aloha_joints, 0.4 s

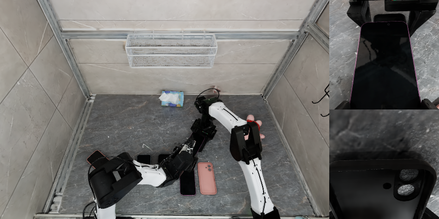R joints 21 143 124 -76 -5 52, 430 -128 14, -10 5 -99, -52 -85 1, 74. L joints -57 105 46 25 -22 -13, 304 -41 63, 73 -42 -53, -51 -86 -1, 71. Camera -108 68 899, 63 1 -77, 1 -100 0
[-0.997, 1.834, 0.798, 0.430, -0.392, -0.234, 0.77, 0.366, 2.491, 2.160, -1.322, -0.079, 0.901, 0.81]

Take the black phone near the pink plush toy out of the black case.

[-0.852, 1.701, 0.631, 0.483, -0.268, -0.147, 0.62, 0.366, 2.481, 2.154, -1.319, -0.067, 0.900, 0.95]
